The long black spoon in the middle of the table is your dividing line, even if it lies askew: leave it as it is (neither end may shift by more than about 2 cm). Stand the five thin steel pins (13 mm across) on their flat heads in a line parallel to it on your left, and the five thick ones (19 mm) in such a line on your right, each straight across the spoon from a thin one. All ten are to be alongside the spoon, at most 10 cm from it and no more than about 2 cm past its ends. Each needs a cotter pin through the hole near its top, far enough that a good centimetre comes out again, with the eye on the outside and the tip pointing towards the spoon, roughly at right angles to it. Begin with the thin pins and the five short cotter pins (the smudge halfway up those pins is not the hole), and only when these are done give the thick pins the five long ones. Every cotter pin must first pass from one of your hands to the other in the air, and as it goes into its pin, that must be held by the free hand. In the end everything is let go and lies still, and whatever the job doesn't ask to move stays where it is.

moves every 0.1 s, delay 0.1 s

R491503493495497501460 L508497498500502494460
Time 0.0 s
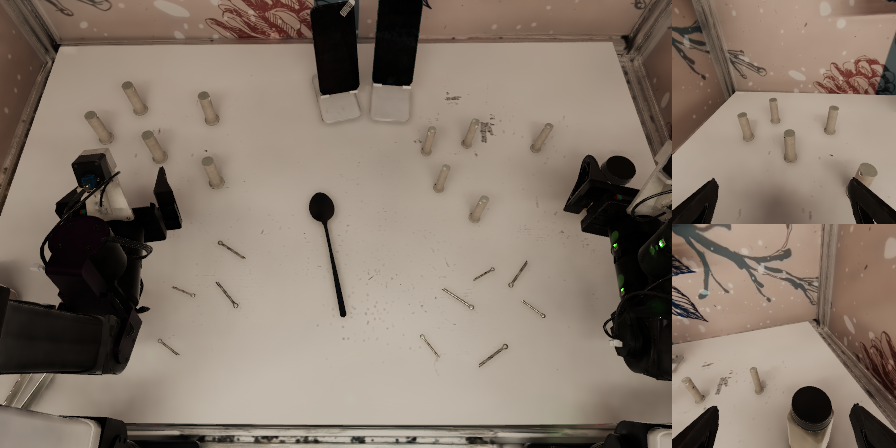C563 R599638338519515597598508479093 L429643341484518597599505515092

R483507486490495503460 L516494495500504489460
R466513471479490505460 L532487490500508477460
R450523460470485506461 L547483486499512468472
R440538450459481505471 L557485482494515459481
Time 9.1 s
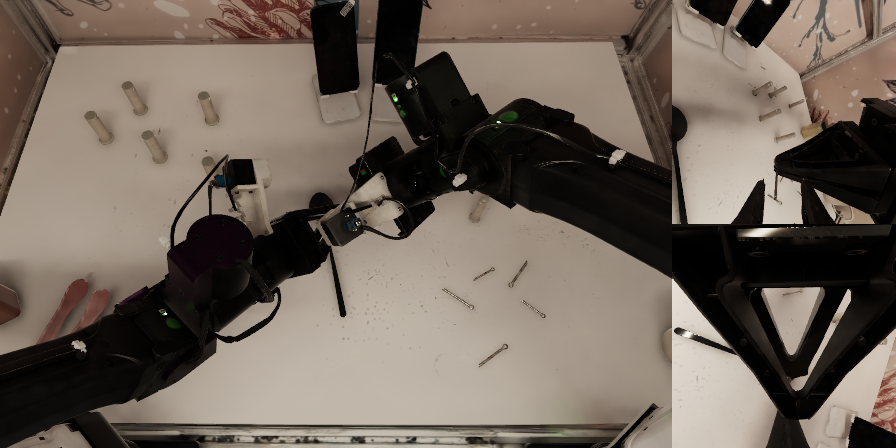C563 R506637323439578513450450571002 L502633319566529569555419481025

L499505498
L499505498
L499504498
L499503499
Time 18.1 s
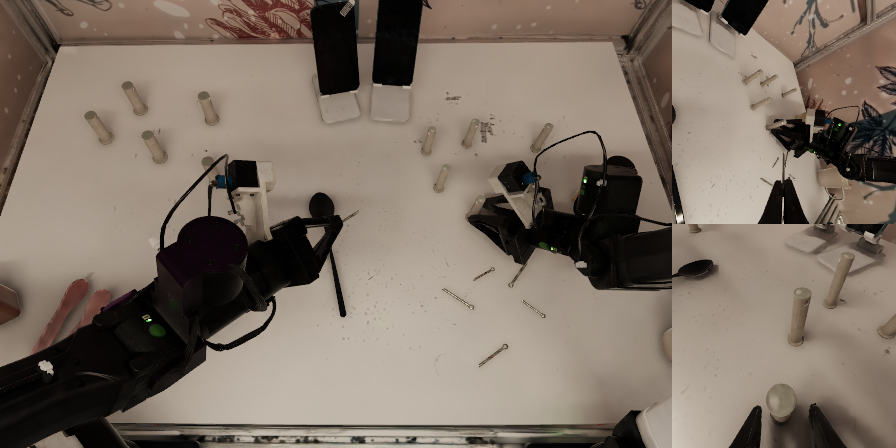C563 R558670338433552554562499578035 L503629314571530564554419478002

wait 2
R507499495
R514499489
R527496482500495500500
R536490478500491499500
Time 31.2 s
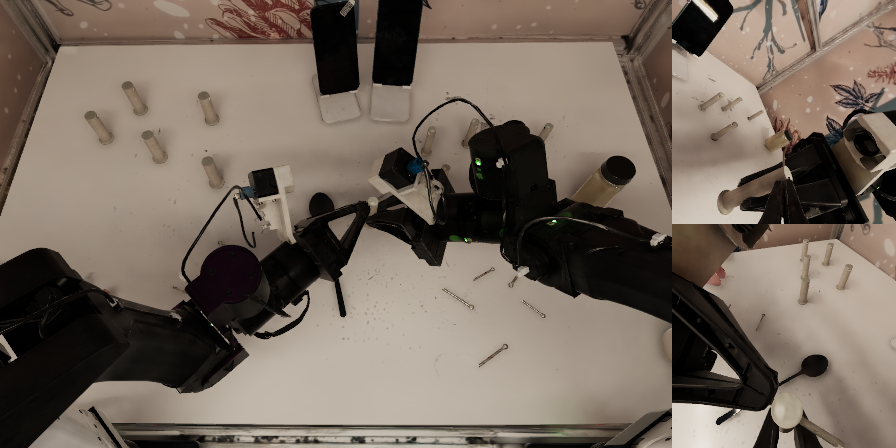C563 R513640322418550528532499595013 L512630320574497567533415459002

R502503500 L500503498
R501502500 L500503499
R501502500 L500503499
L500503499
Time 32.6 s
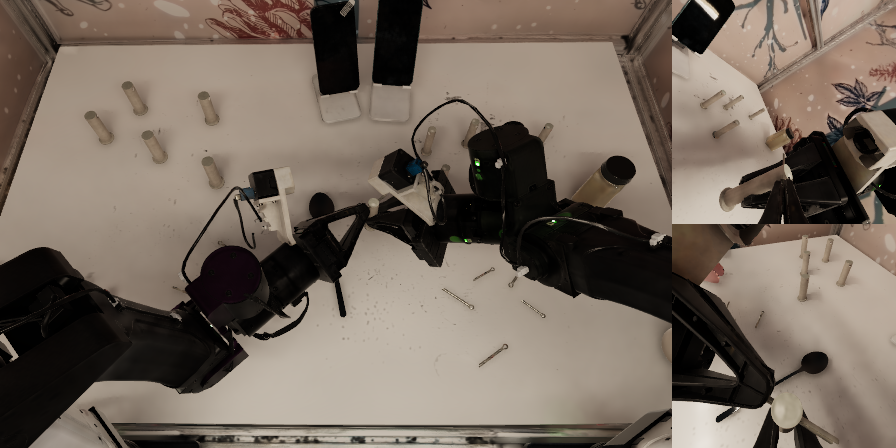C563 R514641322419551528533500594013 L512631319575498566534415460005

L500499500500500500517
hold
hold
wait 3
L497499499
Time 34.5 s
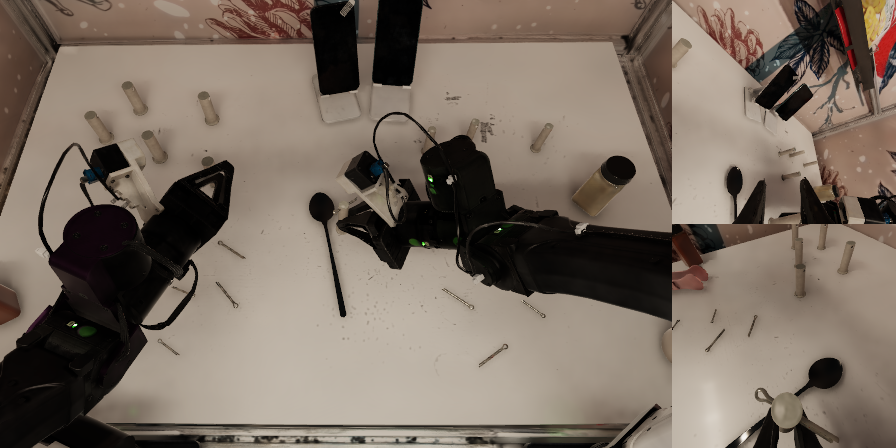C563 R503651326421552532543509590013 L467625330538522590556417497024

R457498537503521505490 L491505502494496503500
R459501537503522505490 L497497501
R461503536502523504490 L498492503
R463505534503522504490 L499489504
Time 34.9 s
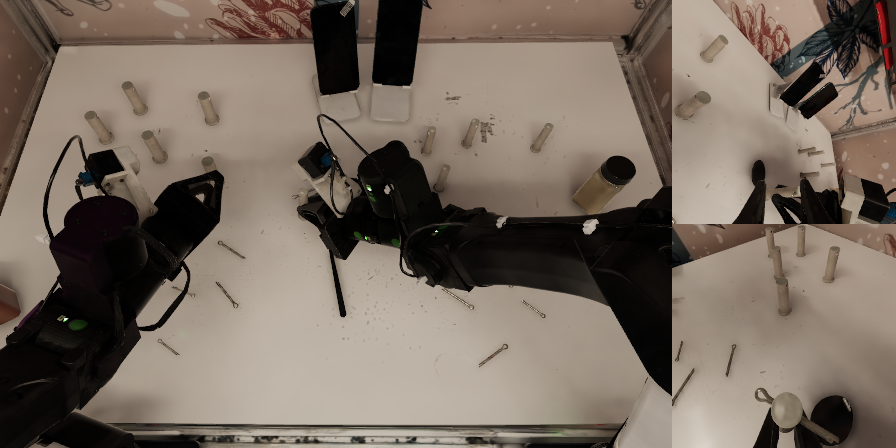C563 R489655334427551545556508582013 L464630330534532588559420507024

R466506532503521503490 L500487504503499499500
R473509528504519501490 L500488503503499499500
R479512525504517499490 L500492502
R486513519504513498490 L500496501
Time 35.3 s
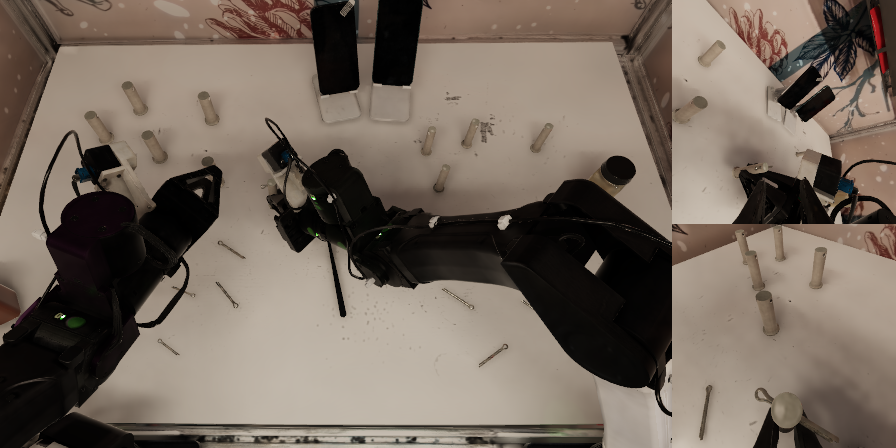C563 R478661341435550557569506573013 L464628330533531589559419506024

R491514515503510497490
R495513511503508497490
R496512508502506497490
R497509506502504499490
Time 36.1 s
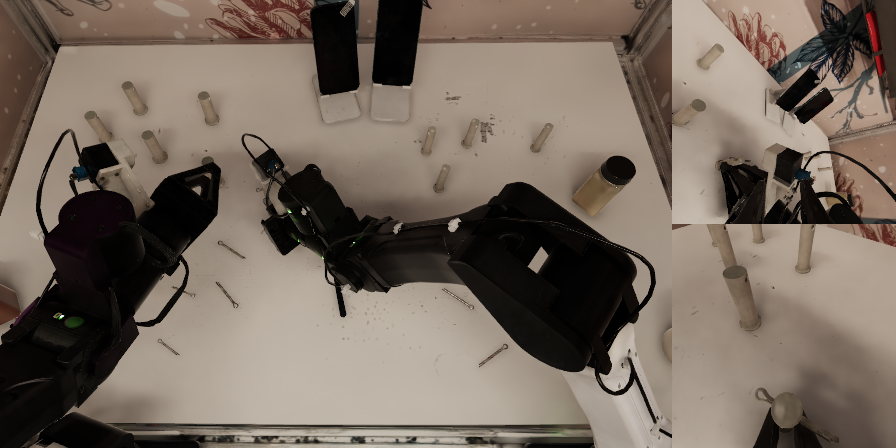C563 R476670345444553564575500566013 L464627331532530590559419506024

R495499503
R495499503
R496499503
R497499502
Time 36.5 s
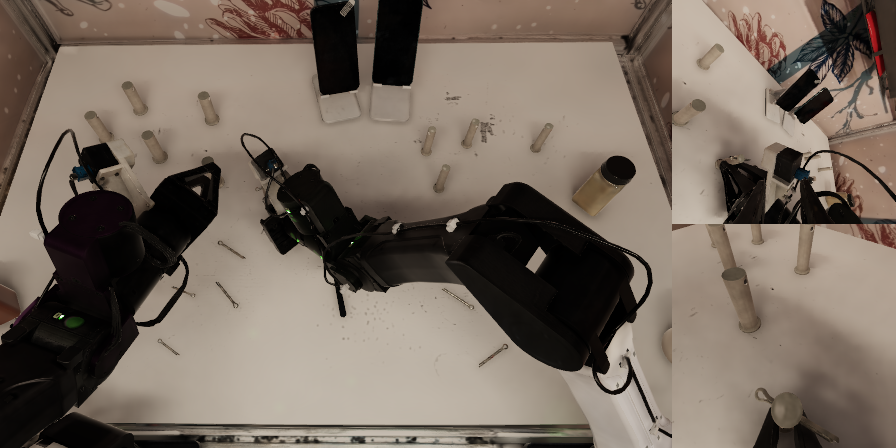C563 R475670345444552564575500566013 L464627331532530590558419506024

R498500501
hold
hold
hold
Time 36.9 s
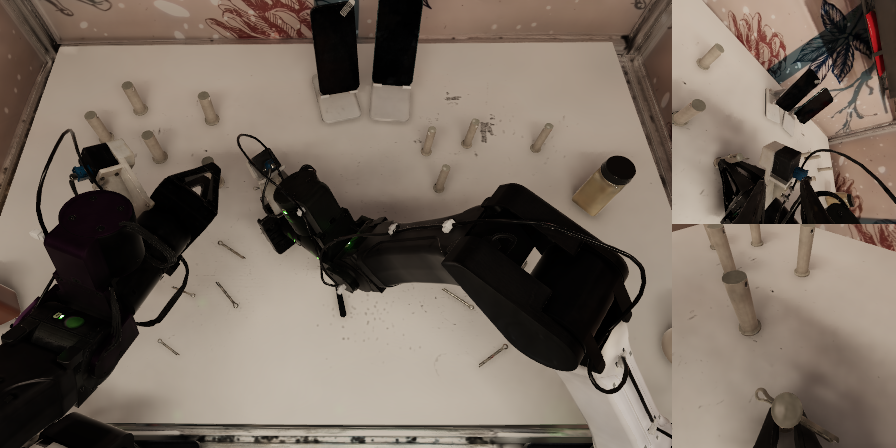C563 R475670345445552565576499565013 L464627331532530590558419506024

hold
R500500500500500501515
R500499500500500501515
R500500500500500500513
hold
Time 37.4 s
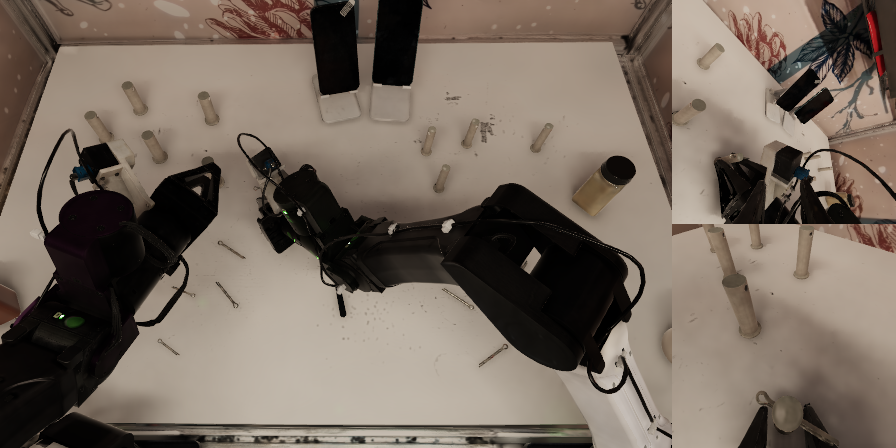C563 R474669346444551566576500565026 L464627331532530590558419506024

R501501499
R501501499
R501502499
hold
R504498496
R507494493
R515495485499499496500
R522494477498498494500
R530478472499497493500
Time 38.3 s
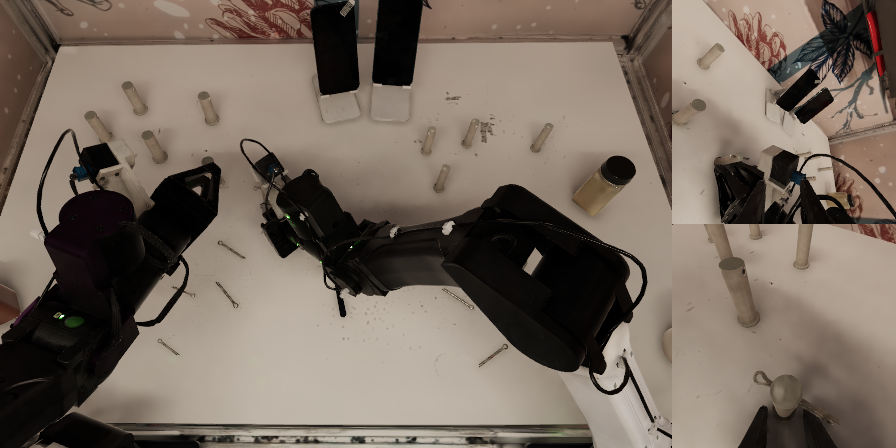C563 R477672343446554564576499565026 L464627331532530590558419506024

R534464471501496494500
R551464472499496488500
R565472474496496483500
R579488472492495475500
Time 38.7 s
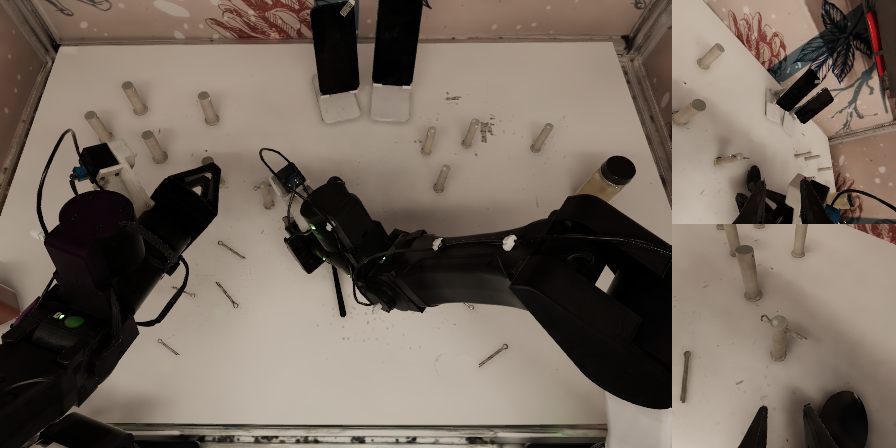C563 R488663334448559562574495567026 L464627331532530590558419506024

R588502469488494470500
R593511464484492468500
R593515458480491468500
R593515454477491469500
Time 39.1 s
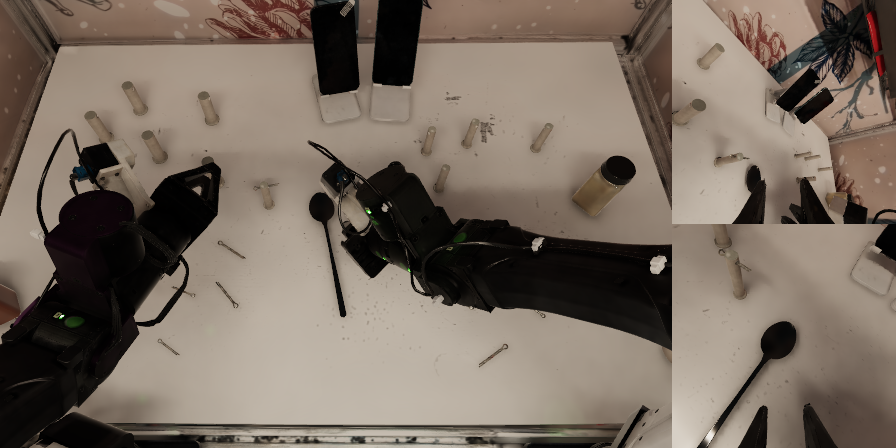C563 R512658328463574556570483569026 L464627331532530590558419506024

R594515451475491471500
R595515448473492473500
R595515444470494475500
R593513443468496480500
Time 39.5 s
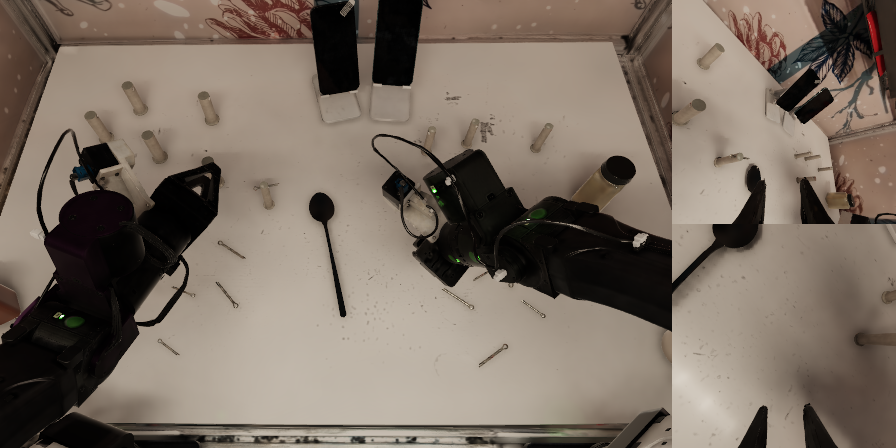C563 R539659320482590541564479574026 L464627331532530590558419506024

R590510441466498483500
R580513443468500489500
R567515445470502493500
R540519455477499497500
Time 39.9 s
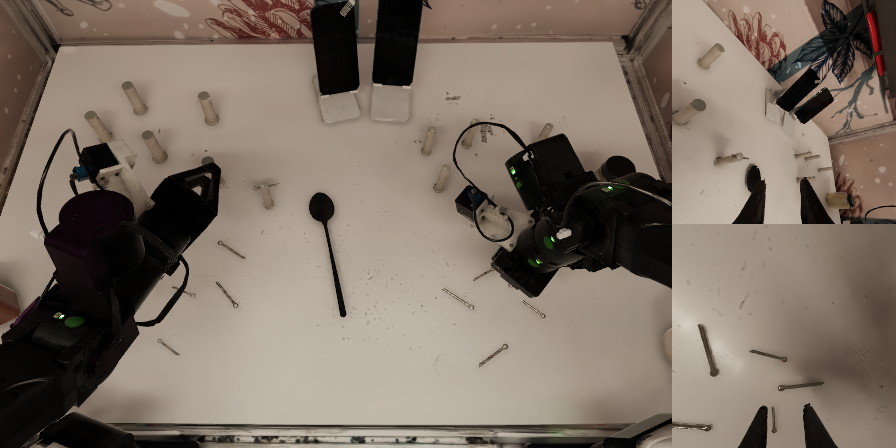C563 R566661311499599517567488573026 L464627331532530590558419506024

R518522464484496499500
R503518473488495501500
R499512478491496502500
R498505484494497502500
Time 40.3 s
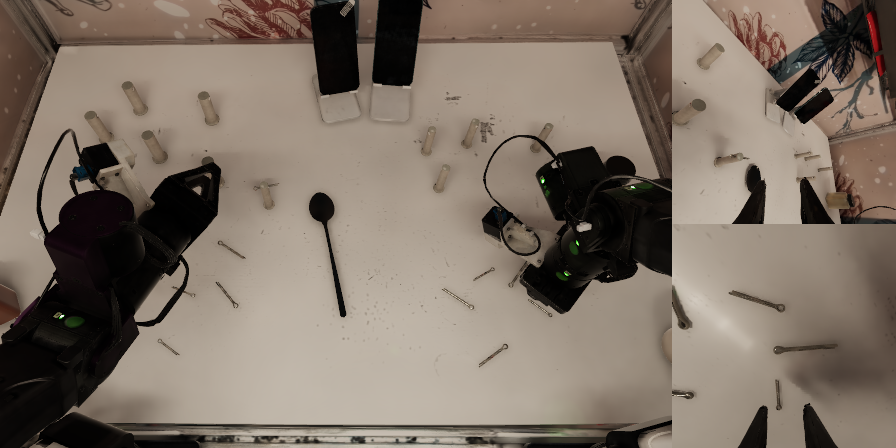C563 R574666305502600505568495573026 L464627331532530590558419506024

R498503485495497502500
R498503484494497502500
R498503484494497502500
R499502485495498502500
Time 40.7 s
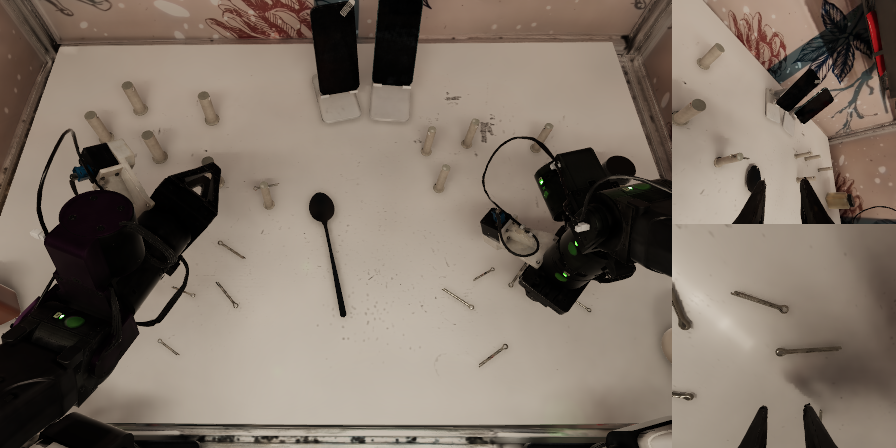C563 R574667304502600504567496574026 L464627331532530590558419506024

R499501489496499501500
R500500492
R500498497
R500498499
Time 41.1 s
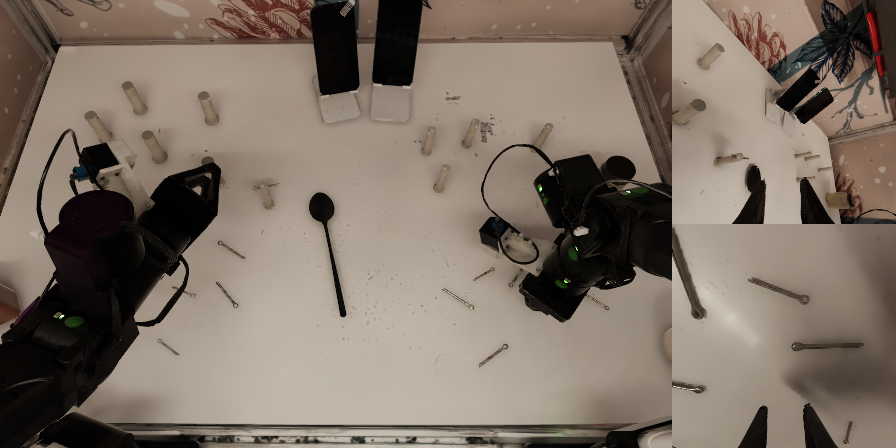C563 R574667301500600500566500575026 L464627331532530590558419506024

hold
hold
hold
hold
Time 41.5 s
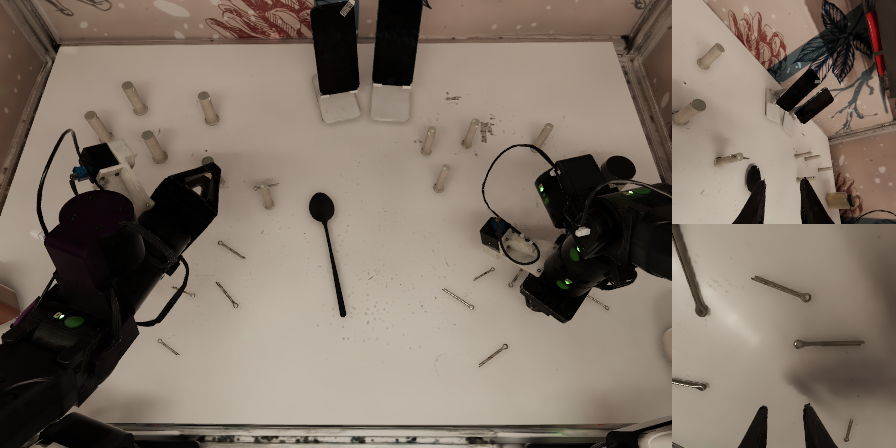C563 R574667301500600500566500575027 L464627331532530590558419506024

R509500502500500500488
R517500503501499500488
R535500505500498500493
R550500506
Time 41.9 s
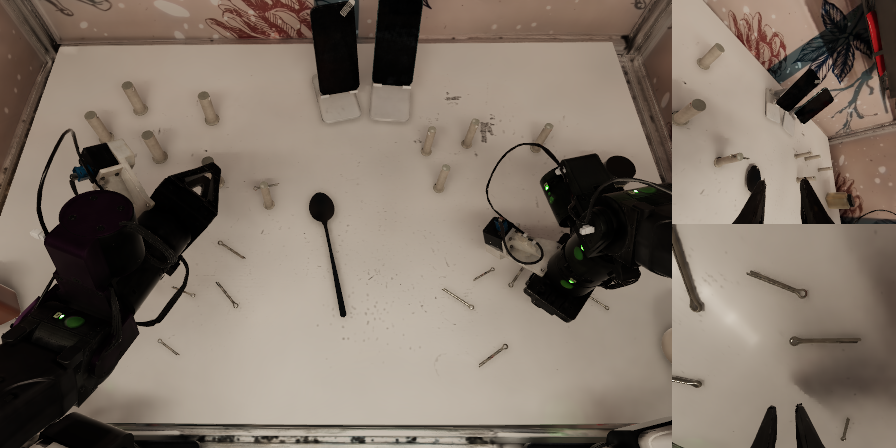C563 R576667301500600500566500575015 L464627331532530590558419506024

R553500506500496499500
R549500506500493499500
R535500505500491500500
R526500507500491500500
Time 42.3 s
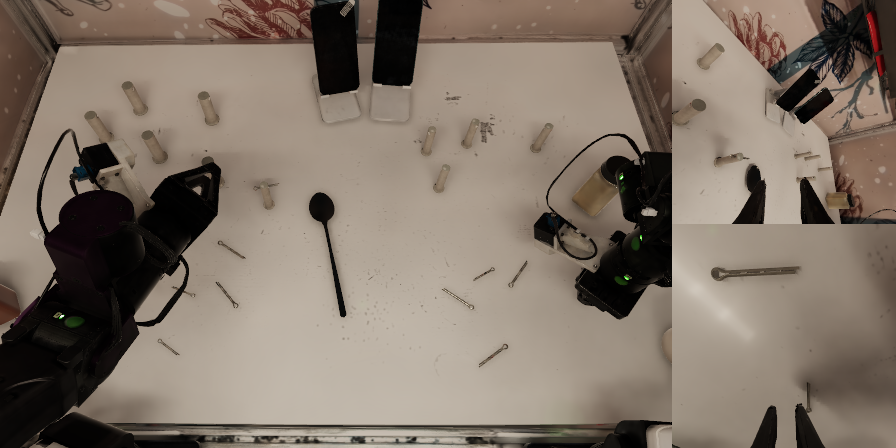C563 R593667302500600500567500574015 L464627331532530590558419506024

R514500507500493500500
R507500506501495500500
R504499505
R503500505
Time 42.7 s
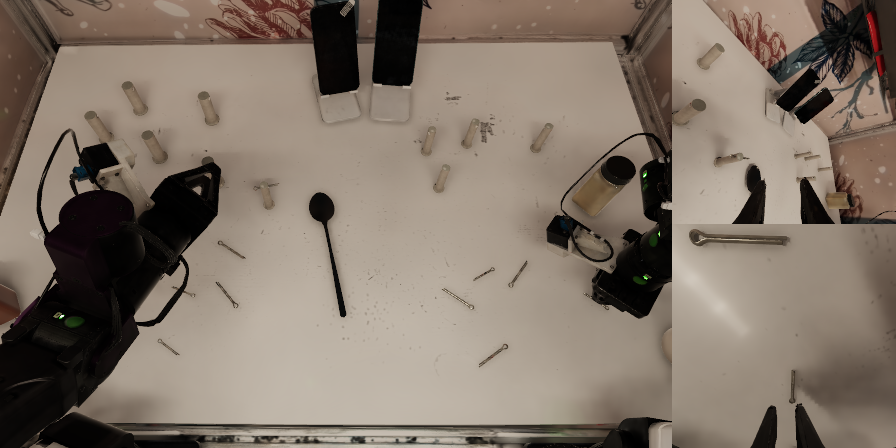C563 R597667302500600500562500578015 L464627331532530590558419506024

R503500505
R503500505
R503500505
R502499505
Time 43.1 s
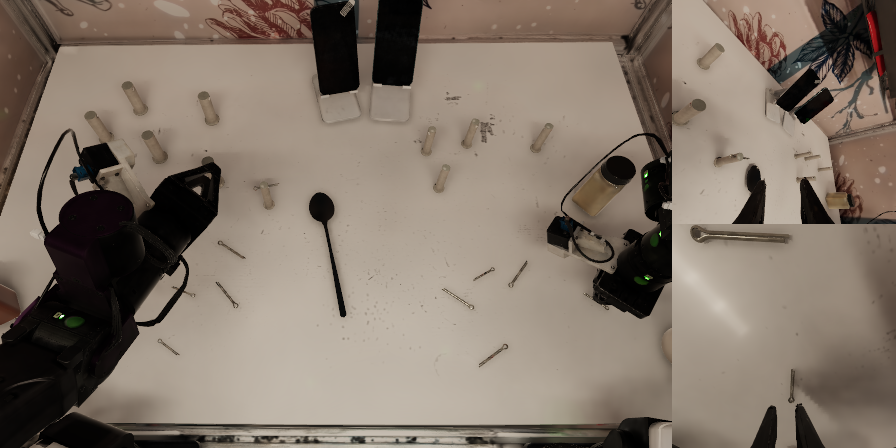C563 R597667302500600500561500579015 L464627331532530590558419506024

R501500504
R500500502
hold
hold
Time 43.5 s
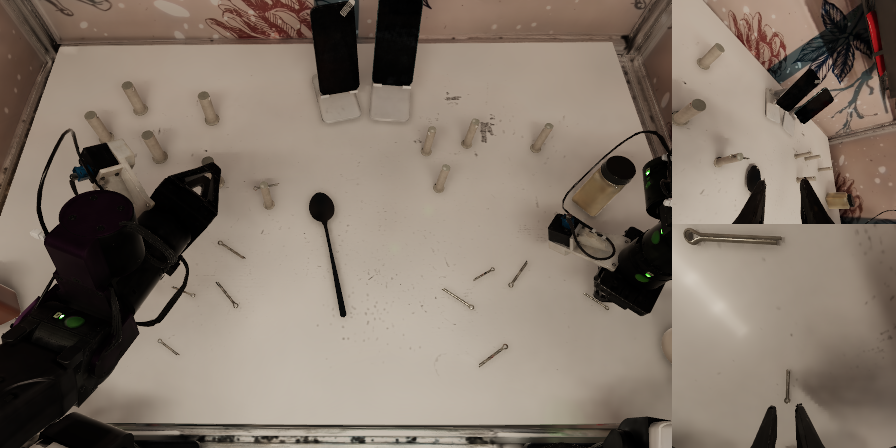C563 R597667303500600500562500579015 L464627331532530590558419506024

hold
R501508500500500500509
R501517501500501500509
R501520500499501500505
R500521497
R499517496
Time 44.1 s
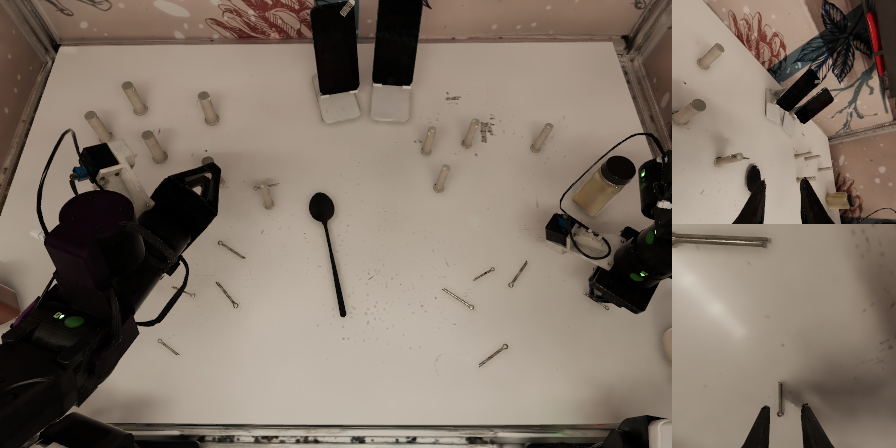C563 R598670305500600501562499579023 L464627331532530590558419506024

R499515496
R499511496
R499508495
R499506494
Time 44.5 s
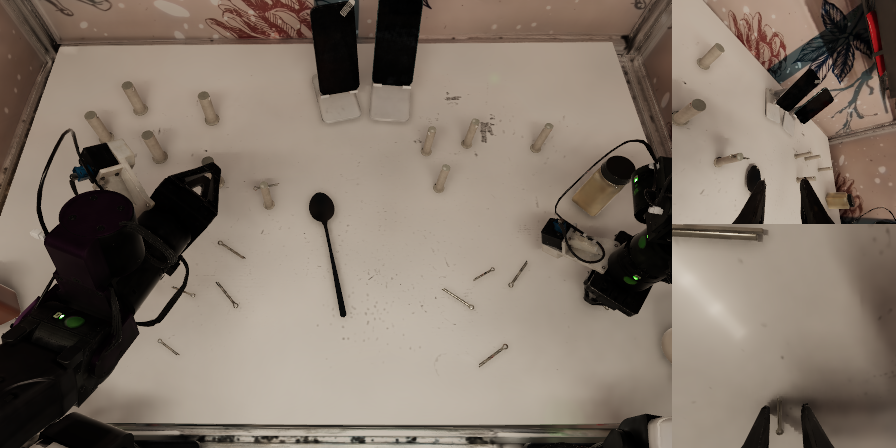C563 R598674305500600501562499579023 L464627331532530590558419506024

R499505493
R499504493
R499502496
R499502496
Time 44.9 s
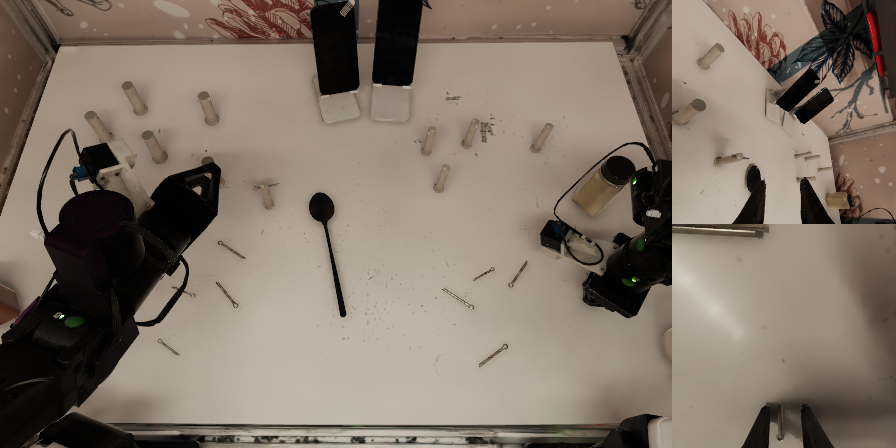C563 R598674305500600501562499579023 L464627331532530590558419506024

R499502495
R499502495
R499502495
R499502495
R499502495
R499502495
R499502495
R499502495
R499502496499500500476
R499502496499500500476
R501501497499500499492
R501502497
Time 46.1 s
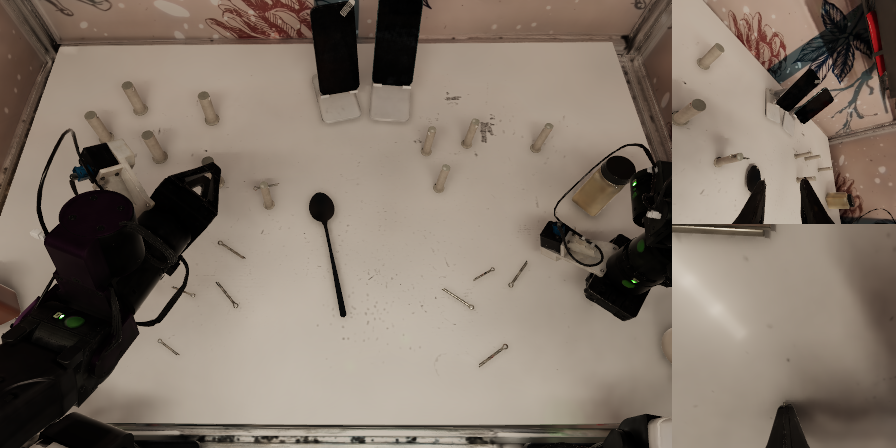C563 R597674304499600501562500579002 L464627331532530590558419506024

R501502497
R501502498
R501502498
R501501498
R502490499
R502478501
R489465506502505501499
R476453513507511502499
R461455518511517504499
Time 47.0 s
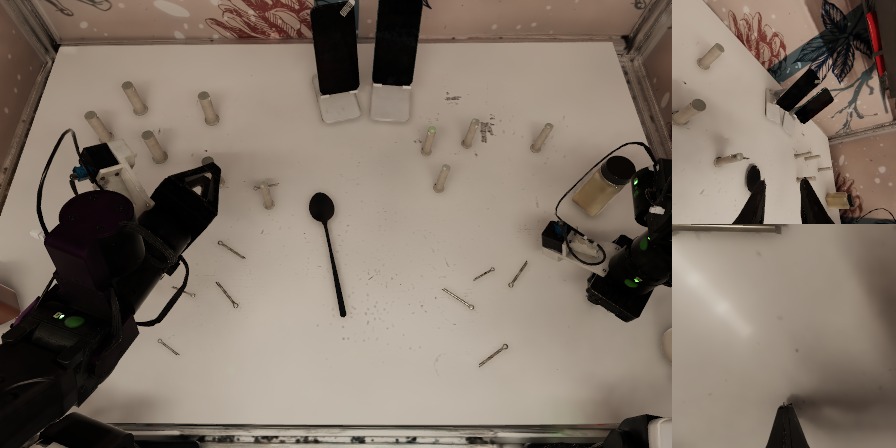C563 R596671303499600499564501577002 L464627331532530590558419506024

R451463517510522507499
R447471516508527511499
R446473518508530513499
R445470522508532515499
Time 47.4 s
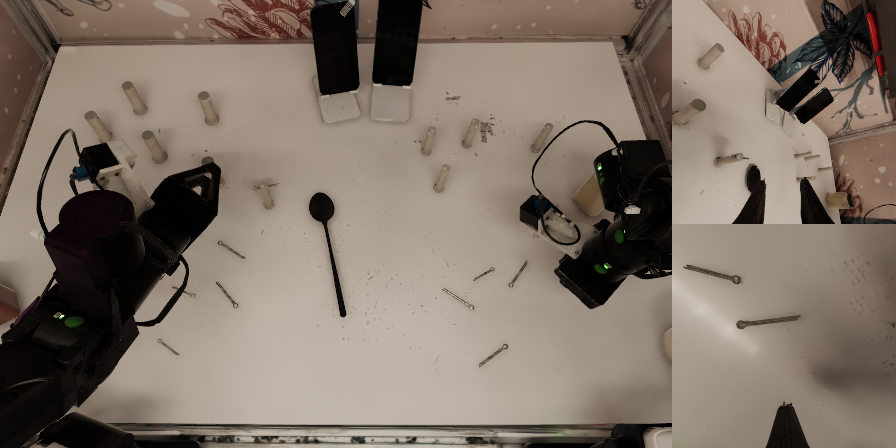C563 R582663306496600506575499566002 L464627331532530590558419506024

R444468525508533517499
R444467526506534519499
R443467527505535520499
R441468527503536521499
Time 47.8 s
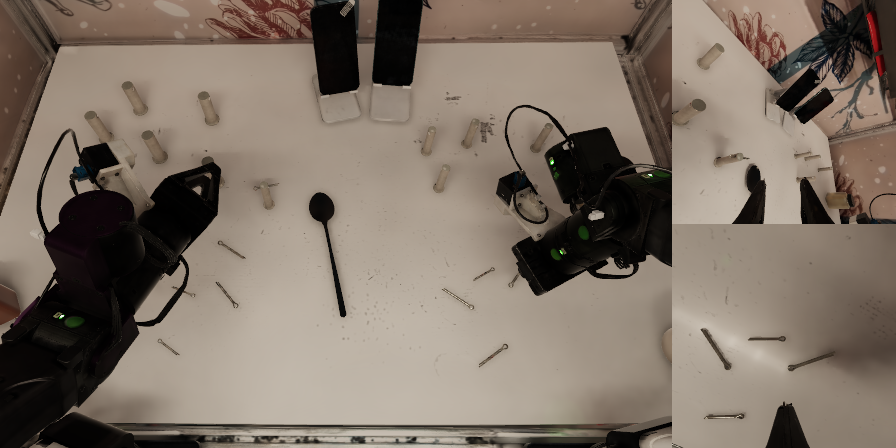C563 R566659309486598511590508542002 L464627331532530590558419506024

R440469527501536522499
R439470527498536523499
R439468527497537524499
R438467528495537524499
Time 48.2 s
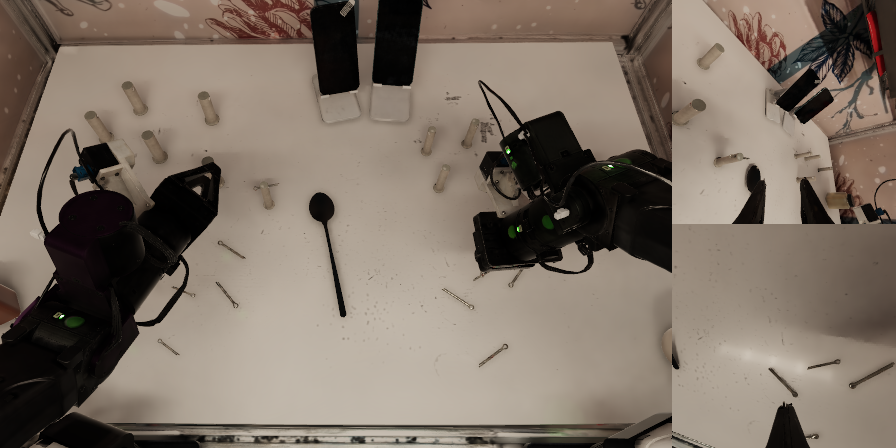C563 R549654313475596514597524510002 L464627331532530590558419506024

R437466527493537525499
R437466527491537525499 L511502494500504500500
R437466526489537526499 L522504488500508500500
R437465525487536526499 L546507474500517500500
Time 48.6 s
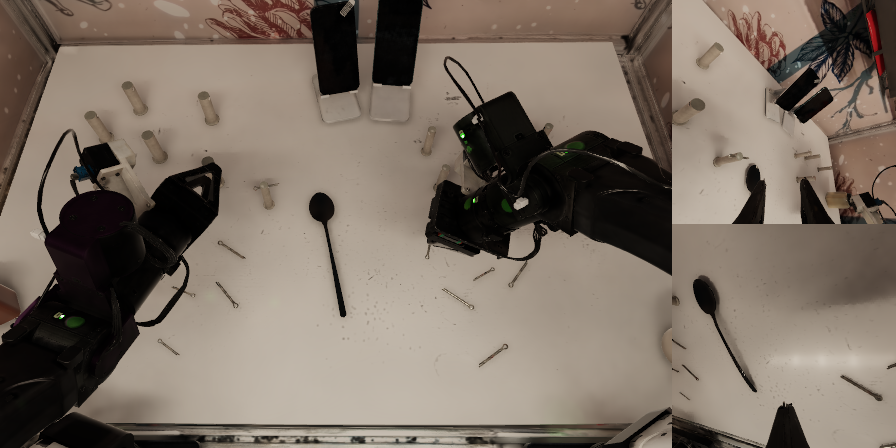C563 R532649318463592515588540474002 L465627330534530589558419505024

R436464524486535526499 L562511464500523500500
R440464520486531523499 L567515459499525501500
R444464517487528521499 L562517461499524501500
R455467509492520516499 L546517475499516501500
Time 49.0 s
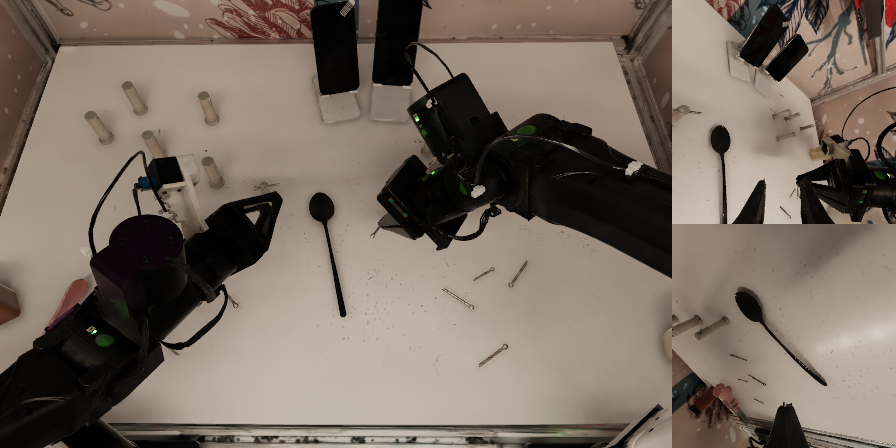C563 R516645321451586514566547441002 L486628319557529577557419489024

R465470503497513512499 L534516487499511501500
R477475503501507508499 L523513500500505501500
R484477507503504507499 L518509507
R488478512505503506499 L516502512
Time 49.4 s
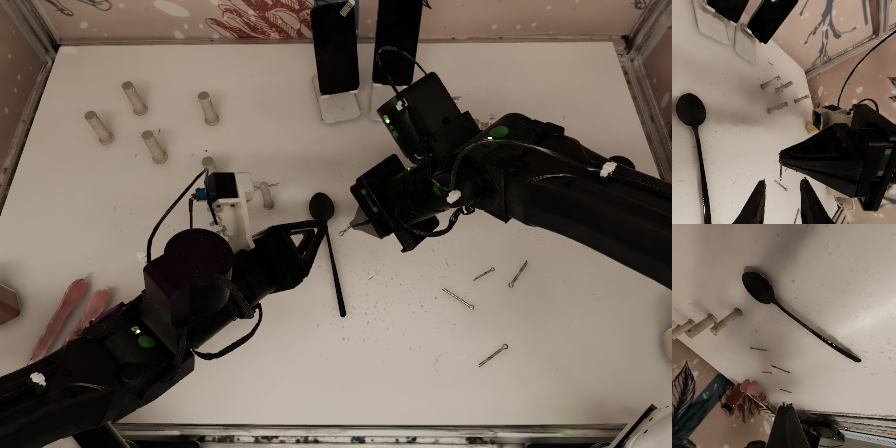C563 R508642320448584513554544428002 L498634315565533568557420484024

R489477513507502506499 L515496514503500497500
R489477513507501506499 L509493511503500497500
R489478512507500505499 L505494506503500498500
R490480511507500505499 L502495502
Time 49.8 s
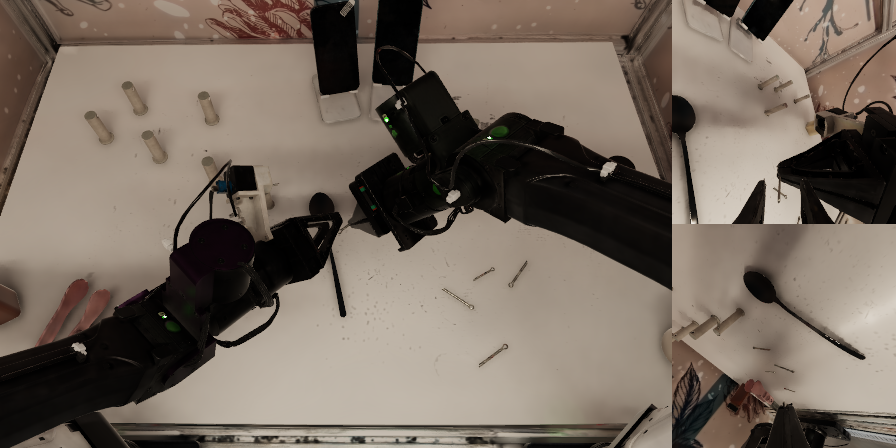C563 R507641321446583514551545427002 L502635318566532568556419483024

R494486507505500503499 L501497501
R497494502503500501499
R499496500
R500497500
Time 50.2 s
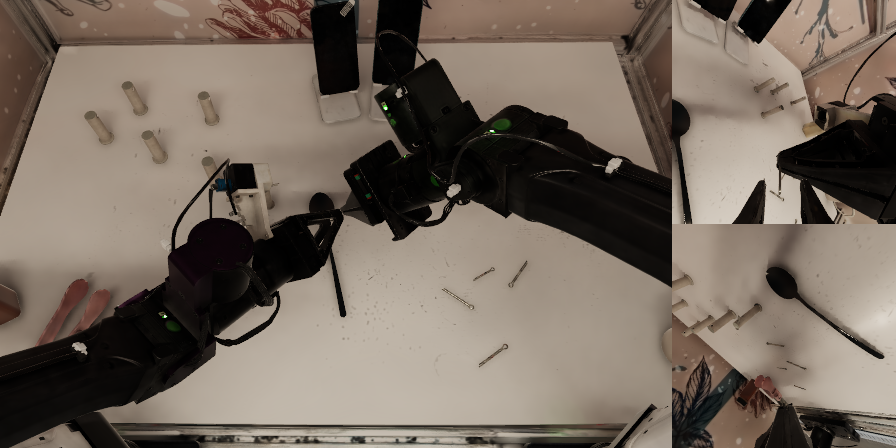C563 R505638323444581517550550429002 L502634318567530568555419482024

R501497501
R501497501
R501497501
R501497500
R501498500
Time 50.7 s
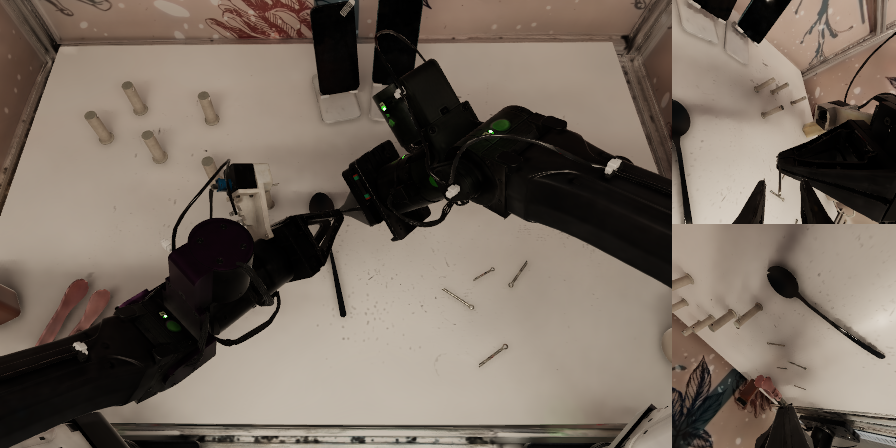C563 R505637323444581518550550430002 L502634318566530568556419481024

hold
hold
hold
hold
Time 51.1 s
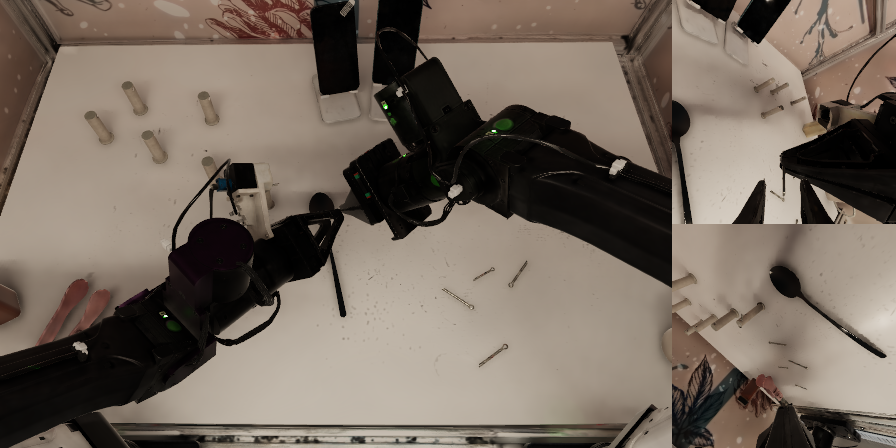C563 R505636323443580518550551430002 L502634318567530568556419481024

L500499500500500500476
L499499500500500500476
L499499500500500500491
hold
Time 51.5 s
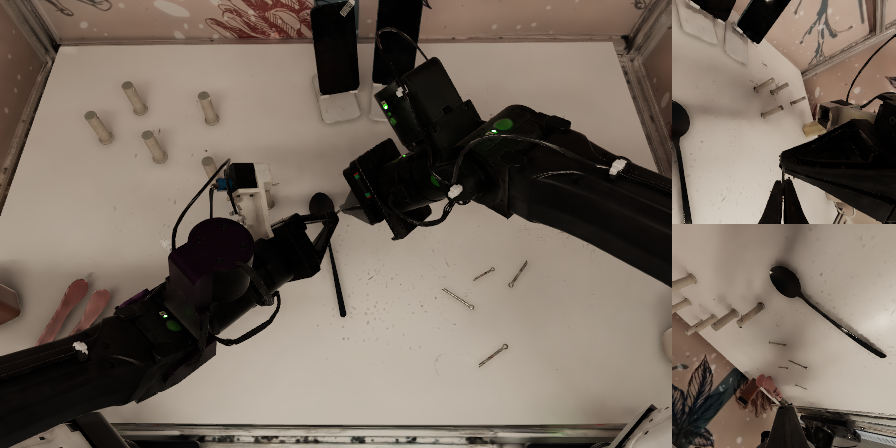C563 R505636323443580518550551430002 L502634319567530568556419481002

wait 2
R500501500499500500534
R501501500499500500534
R501501500499500500522
R501501500
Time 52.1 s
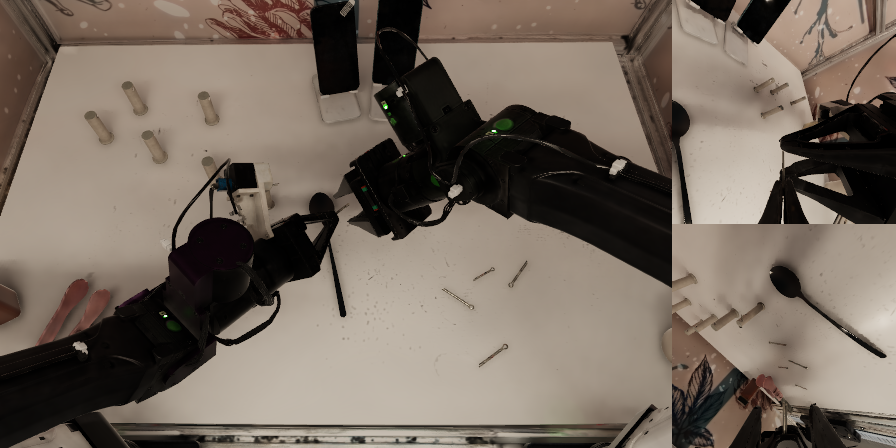C563 R505636323443580518550551430035 L502634319567530568556419481002

hold
hold
hold
hold
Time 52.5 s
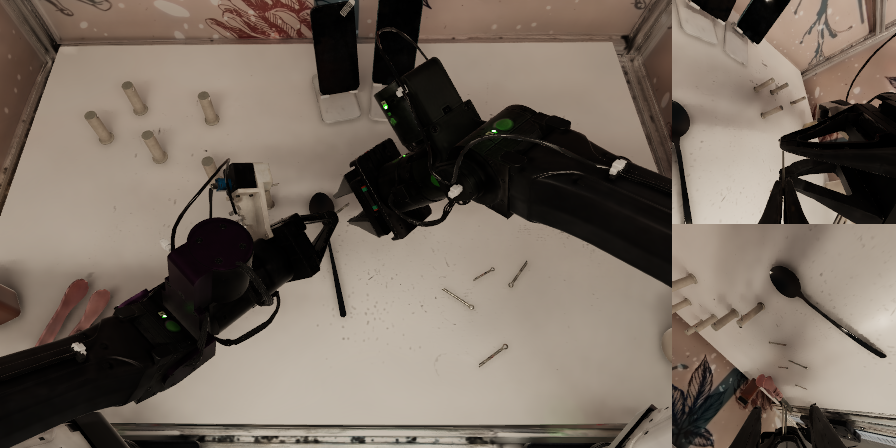C563 R505636323443580518550551430035 L502634318567530568556419481002

R508501504
R517500509
R532504515507494498500
R543508518515489497500
R545514512526481494500
R539517507535476493500
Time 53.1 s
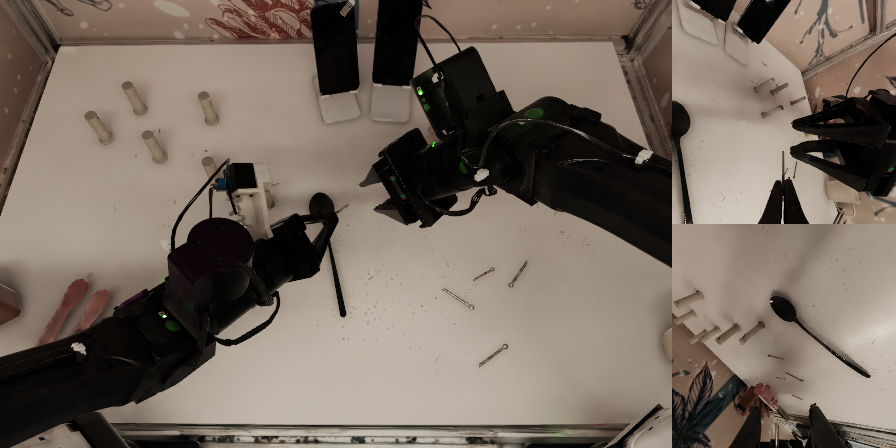C563 R516639328445581522552554434035 L502634318567530568556419481002

R532516507542472491500
R528514511546471489500
R528512516549473485500
R530510520550475483500
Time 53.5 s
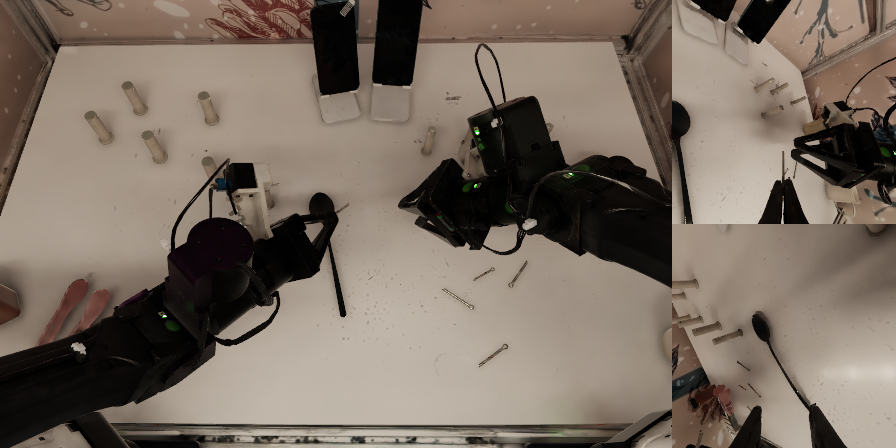C563 R529647326446577533570564467035 L502634318566530568556419481002

R532510521550477479500
R532508521550478477500
R532507521549480474500
R533507520549481472500
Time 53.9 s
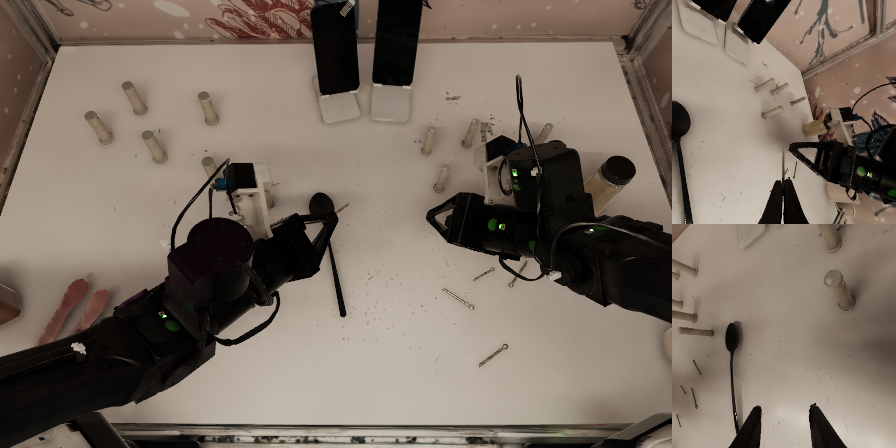C563 R540656328450570551584553508035 L502634318566530568556419481002

R530505521546483472500
R528504521543486472500
R519506522535489476500
R513507521529492480500
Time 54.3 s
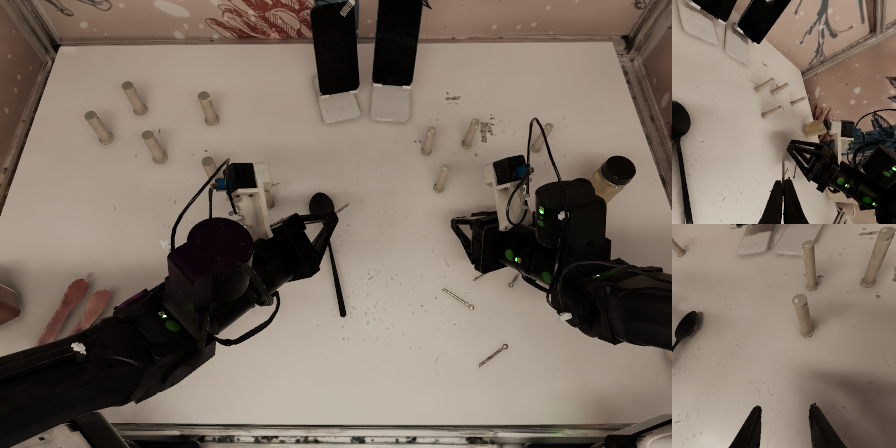C563 R550662330458561567590522537035 L502634318566530568556419481002

R505505521521495487500
R501503519515497493500
R499498514511499497500
R499494510509499499500
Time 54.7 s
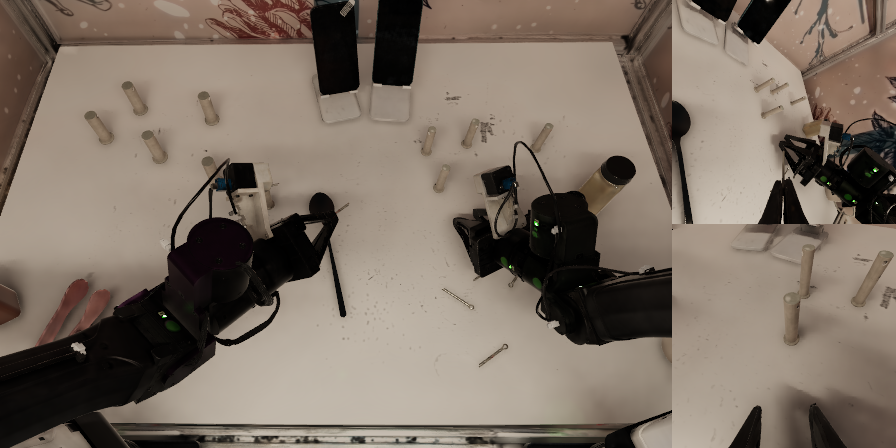C563 R552667335461556573590504544035 L502634318566530568556419481002

R500492508507500499500
R500494505506500500500
R501496504504500500500
R500497503503500500500
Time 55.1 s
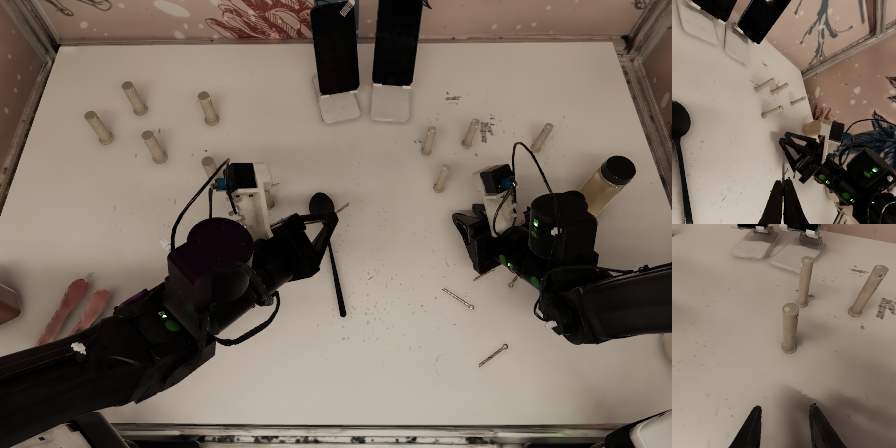C563 R552666336461553576589501545035 L502634318566530568556419481002

hold
hold
R501502499
R501502499
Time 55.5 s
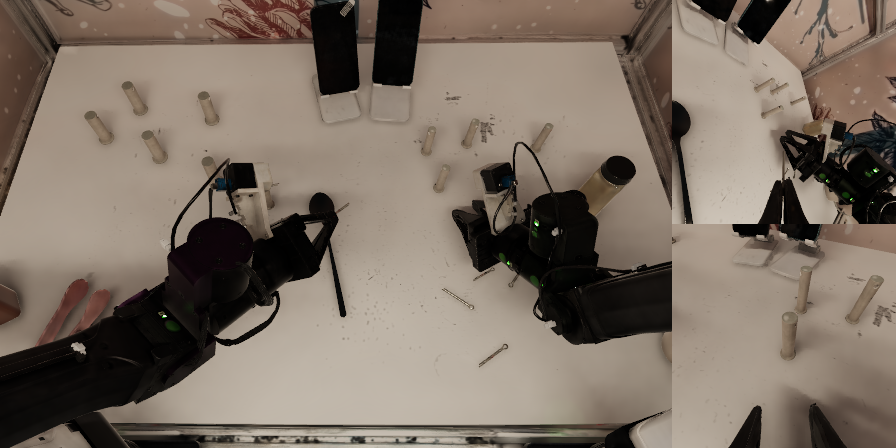C563 R552665337461551577589500545035 L502634318566530568556419481002

R501502499
R501502498
R501502498
R501502498
R501502498
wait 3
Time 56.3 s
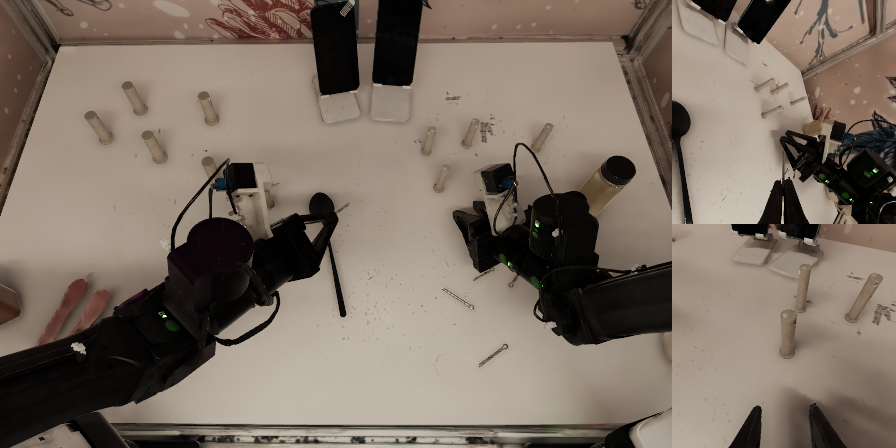C563 R552666337461551577589500545035 L502634318566530568556419481002

hold
R496504509 L503494495500502500499
R493507519499501500500 L505488489500504500499
R488509528 L507484486500506500499
R484504535501501500500 L508486485499507501499
R484500532 L507497488497506502499
